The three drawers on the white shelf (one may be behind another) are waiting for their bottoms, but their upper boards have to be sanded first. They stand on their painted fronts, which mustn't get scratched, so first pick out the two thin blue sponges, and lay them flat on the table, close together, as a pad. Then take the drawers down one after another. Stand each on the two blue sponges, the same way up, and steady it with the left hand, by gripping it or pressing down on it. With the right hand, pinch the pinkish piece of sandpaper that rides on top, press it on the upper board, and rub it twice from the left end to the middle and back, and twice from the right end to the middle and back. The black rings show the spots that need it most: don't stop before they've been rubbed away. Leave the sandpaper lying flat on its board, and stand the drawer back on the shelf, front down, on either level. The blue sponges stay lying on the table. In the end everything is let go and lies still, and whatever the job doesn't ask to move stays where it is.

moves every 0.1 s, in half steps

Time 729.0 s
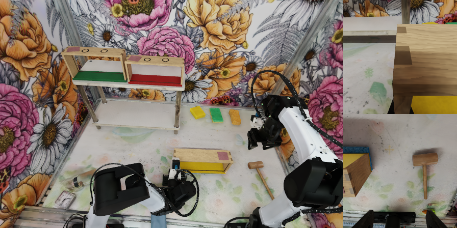C546 R599652348501600499600499503062 L511682348499519598600505500007

R532498496498498500500 L491350514511496475494
R514500497 L460354536514502467495
R506502496 L427372558516508463495
R504500496 L388410574514510469494
R502500496 L380430576515514473494
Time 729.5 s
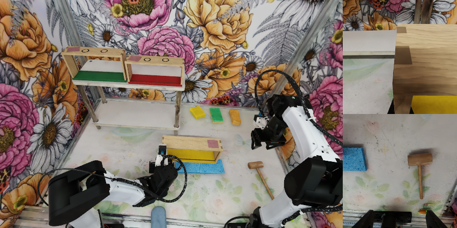C546 R602652349501600499600499504062 L494669356500520598600505499007

R504500496 L390426574519520471494
R504500496 L399416571524524469494
R502502496 L402406573528526469495
L404400573533528470494
L400396573535526474494
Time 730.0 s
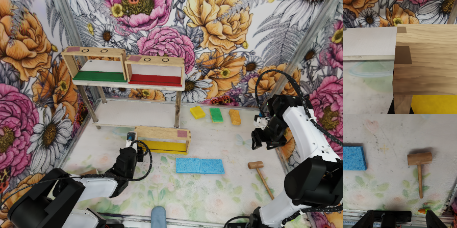C546 R602652348501600498600499503062 L462671369501527596600504497007

L398394573537524478494
L405394567537520482494
L415390568537516484494
L439392565539516488494
L449396561538512492494
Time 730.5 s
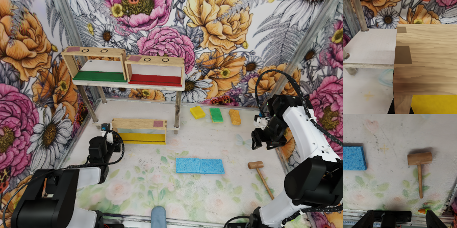C546 R602652348501600498600499504062 L436670379502528596600499499007

L470416544532510494494
L480428535528508497494
L495424528530508496494
L501420526530506496494
L503414528532504494494
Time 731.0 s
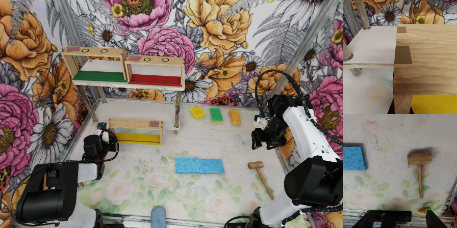C546 R602652348501600498600499504062 L433672380503530595600500496007

L503412528534504494494
L501412528534502492495
L501412528534502492494
L499416524532502492494
L499428518528500495495
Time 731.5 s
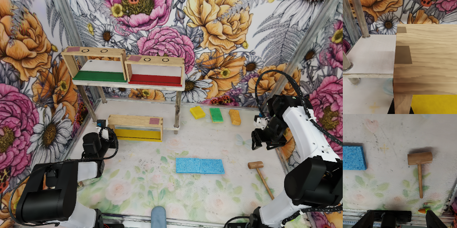C546 R602652348501600498600499504062 L433667383505524597600499495007

L499446510522500497495
L500460504516500497495
L498470502512500499494
L498478500508498502494
L498484500506498502494
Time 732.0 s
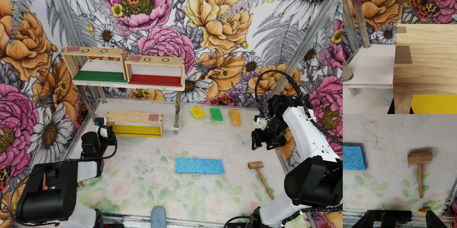C546 R602652348501600498600499504062 L433662384506517598600497494007

L498490500
L498494500
hold
hold
hold
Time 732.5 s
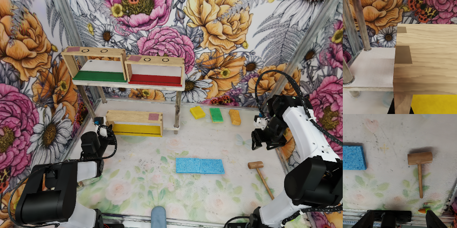C546 R602652348501600498600499504062 L433661384506515599600497495007

hold
L500504500
L500504500
L500504500
hold
L502504500
L502504500
L501504520
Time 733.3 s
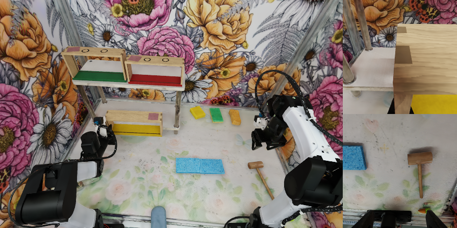C546 R602652348501600498600499504062 L432661384505515599600498496007

L498506542496498500495
L500512582
L503526606490500501495
L508538620486500501494
L508542620486500501494
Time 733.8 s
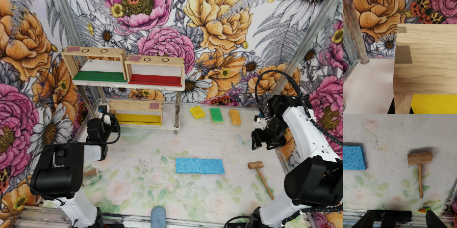C546 R602652348501600498600499504062 L433659403505514599600498496007

L510540620486500501494
L510544620484500501495
L508544620484500501494
L508544620484500501494
L509546602488500501494
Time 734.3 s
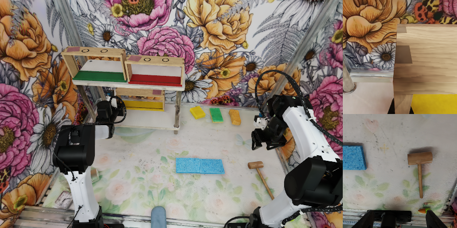C546 R602652348501600498600499504062 L434658430505514599600499495007

L508552584490502501495
L508566546490502501495
L507574522490502501494
L506578504486502501495
L506574500486502503494
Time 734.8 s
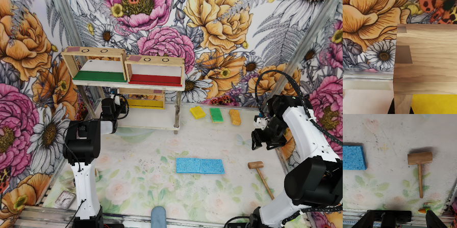C546 R602652348501600498600499504062 L434665438505517598600499495007

L506562498488502503494
L506556496488502503494
L506550496490502503540
L506548496490500503540
L506550496488502503527
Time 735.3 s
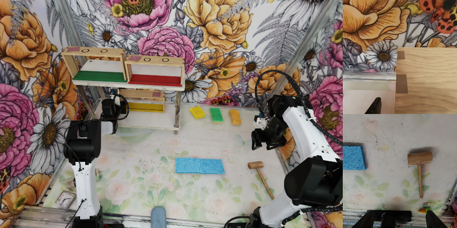C546 R602652348501600498600499504062 L434665438505515599600499495045

L506560494484502503500
L506564494482502503500
L506564494482502503500
L506564494482502503500
L506556494486500501500
L504540496490500501500
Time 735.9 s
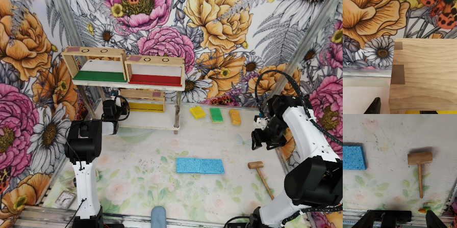C546 R602652348501600498600499504062 L435669438505517598600499495046

L502524496494500500500
L500516496
L498514496
L498514496
L498514496
L498514496
L498514496
L498514496
L498514496
L498510496
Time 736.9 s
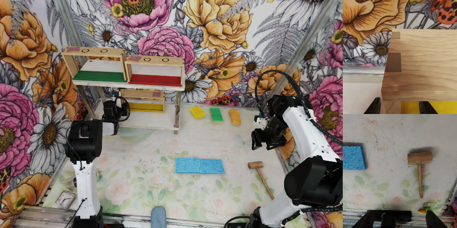C546 R602652348501600498600499504062 L435670438505519598600498495046

L498506498
hold
hold
hold
L499492478504500502500
L498486458506500502500
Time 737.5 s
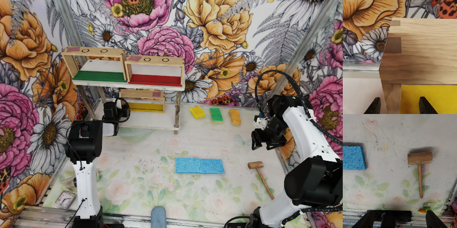C546 R602652348501600498600499504062 L435672437505520598600498495046

L498472416508502502500
L496436390514502501500
L497434360512502501500
L493428352516504501500
L490428350514504499500
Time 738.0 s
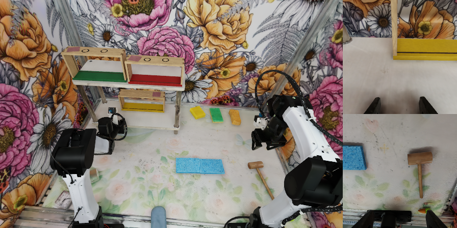C546 R602652348501600498600499504062 L435678408505529596600498495046

L492432350512506499500
L480406385508508498500
L470386419504508498500
L452352464504508498500
L449350485500508498500
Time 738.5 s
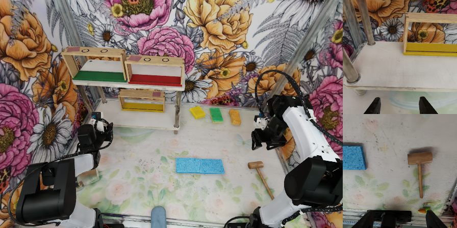C546 R602652348501600498600499504062 L427659388505525597600497496046

L446344501498508496505
L448344501496508496500
L450348495494508496500
L449346491496508496500
L451342486498508496500
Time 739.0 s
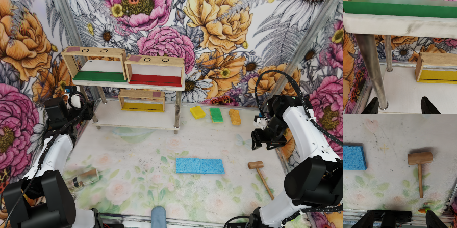C546 R602652348501600498600499504062 L411626391503522597600496498050

L451344488498508496500
L456364492496506496500
L460388496494506496500
L470416494494506496500
L476426493498504498500
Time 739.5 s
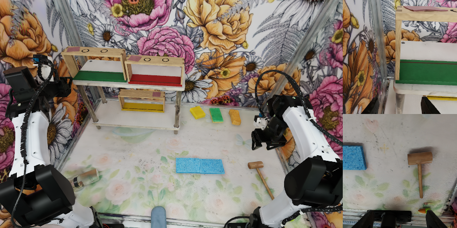C546 R602652348501600498600499504062 L399600393502520598600497499050

L488442491500504500500
L496450492504504502500
L501464490504504502500
L505472490504504502500
L505476490504504502500
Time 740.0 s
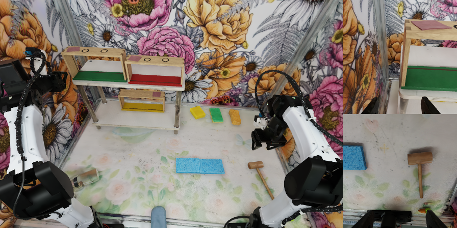C546 R602652348501600498600499504062 L396594393502521598600496499050

L508472492504504502500
L506472492506504504500
L506470492506504504500
L506474492506504504500
L506480494
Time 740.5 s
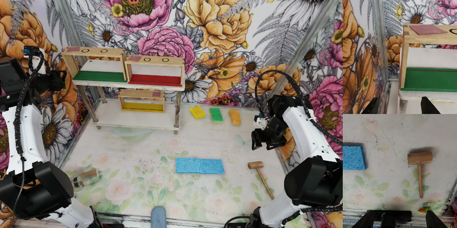C546 R602652348501600498600499504062 L397592392503520598600497498050

L506488496
L504492496
L502494496
L502494496
L502494496
L502494496
L500494496
L502494496
L502494496
L502494498
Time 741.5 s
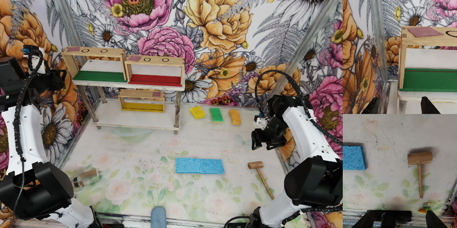C546 R602652348501600498600499504062 L397592392503519598600497497050

hold
hold
hold
hold
L497512516502498500490
L496524532504496502490
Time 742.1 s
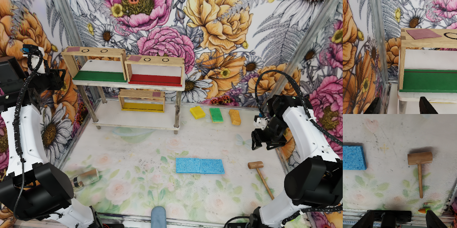C546 R602652348501600498600499504062 L397591392503518598600498497044

L495542552502496502494
L495560568498496498500
L494558582496498496500
L491562591492496492500
L490552589492496492500
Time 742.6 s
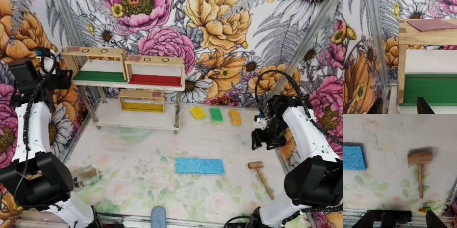C546 R602652348501600498600499504062 L398597402503518598600500497041

L494528580496496494500
L497512558
L498508544500498496500
L496514530
L495518524
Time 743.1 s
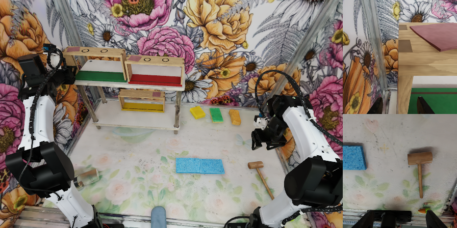C546 R602652348501600498600499504062 L398598411503518598600500497041

L495522520496498496500
L495522518496498496500
L497522518496498496500
L495522518496498494500
L497520516
L499514510
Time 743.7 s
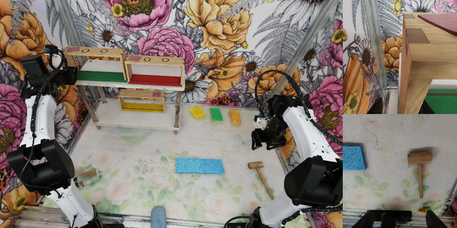C546 R602652348501600498600499504062 L397601413503520598600498497041

L500502504
L502496500
L500496498
L500498498
hold
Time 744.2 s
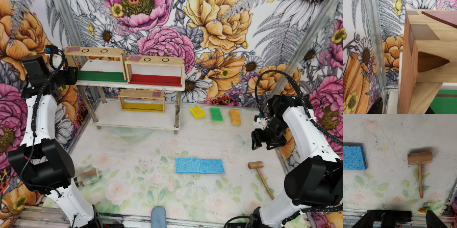C546 R602652348501600498600499504062 L397601414503520598600497498041

L500498500500500502460
L500498500502500502460
L500498500502500502483
L498498498500500500495
L498498498500500500495
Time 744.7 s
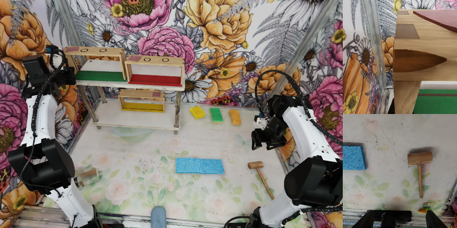C546 R602652348501600498600499504062 L398601414503520598600498497007

L500498498500500500495
L502466496504502498495
L502432492508504498495
L500416462510506499495
L501412432512510499495
L500438384508510500495
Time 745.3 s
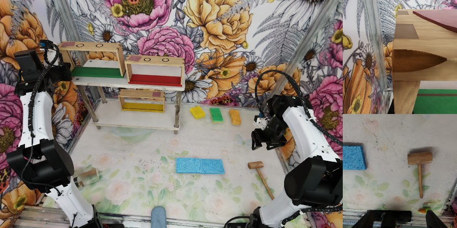C546 R602652348501600498600499504062 L395596411504519598600497497007

L506446343508510502495
L519452319510506503495
L529450320512504507495
L559476359514500507495
L581508398512496505495
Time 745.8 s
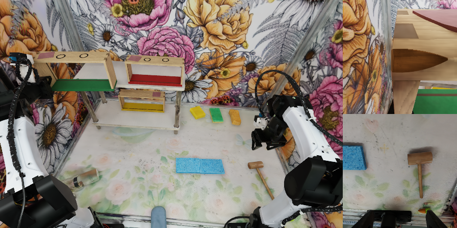C546 R602652348501600498600499504062 L395593379499517599600498502007

L605542437510496503495
L612548458510492501495
L608544466514486499495
L602536465518482499495
L594528463522478497495
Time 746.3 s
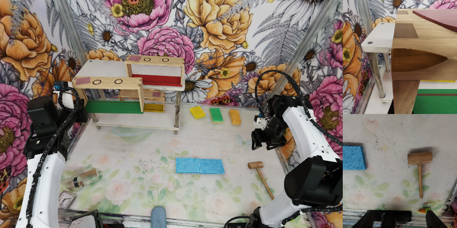C546 R602652348501600498600499504062 L424611371500520598600498500007

L588524463524476495495
L586522466526476491495
L584520468527474489495
L586522468527474485495
L587520470527474479495
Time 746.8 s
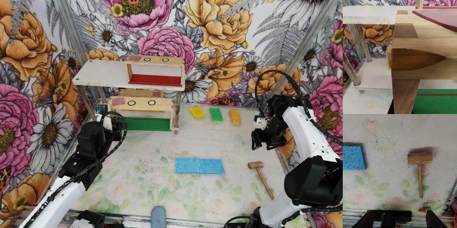C546 R602652348501600498600499504062 L452627364501519598600500499007

L589522469525476475495
L589522473525476471495
L595534477521478471494
L599542477517478471495
L601548475515480473494
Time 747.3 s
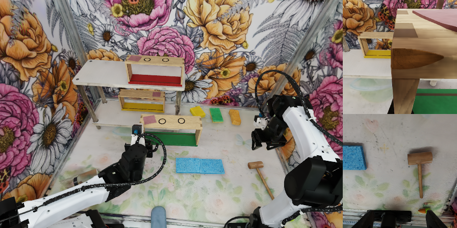C546 R602652348501600498600499504062 L480643357502517599600500498007

L603550475513482471494
L601552475511484473495
L601552475509484476494
L595534481511486475494
L589518483511488475494
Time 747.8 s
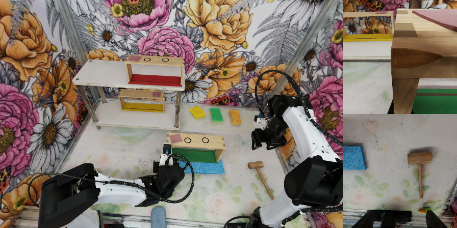C546 R602652348501600498600499503062 L503662351503519598600503497007

L568506489511488475494
L552502491509488480494
L530504494505490488494
L516508497504492496494
L502500500504492498494
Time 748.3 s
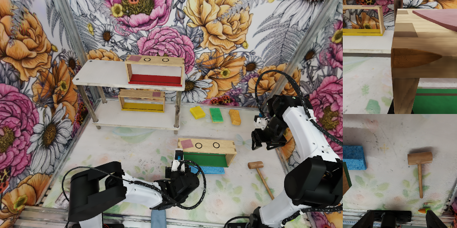C546 R602652348501600498600499503062 L515668349504518598600500496007

L496494500504490498495
L494486500506490496495
L494484500506490494495
L494488500504492494495
L494488502504492494495
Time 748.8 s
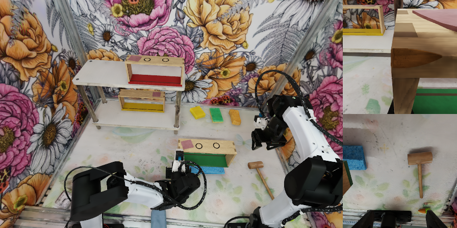C546 R602652348501600498600499503062 L516668349503518598600499497007

L494490502504492496495
L494492500504494498495
L496498500
hold
hold
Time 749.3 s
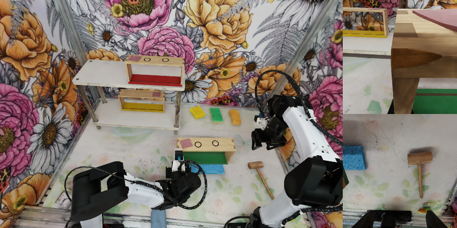C546 R602652348501600498600499503062 L515666349500516599600498501007

hold
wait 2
L502514500
L504528500500502498494
L502552500
L498570498498502504494
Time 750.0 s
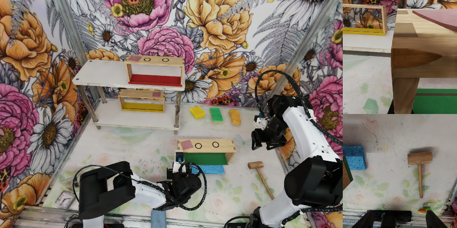C546 R602652348501600498600499503062 L516669349500515599600497501007

R480502501502502500500 L492572496496502506494
R460504502 L490564495496502506494
R424506502 L492546496
R396506503 L494538496500502500494
R372510502502500502500 L490546495495504510494
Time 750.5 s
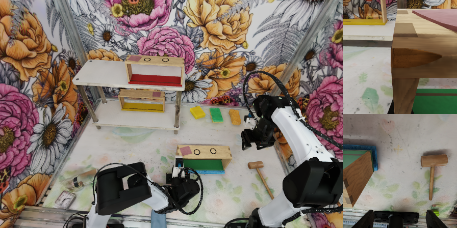C546 R589653348501600498600499508062 L515681349499517599600501501007

R360512501502500502500 L484556491491506524494
R354514499502498502500 L479562489488508533494
R352516501500500500500 L477566487484512539495
R350520506498500500500 L473572483480514543494
R348520512498498500500 L469584482477516551495
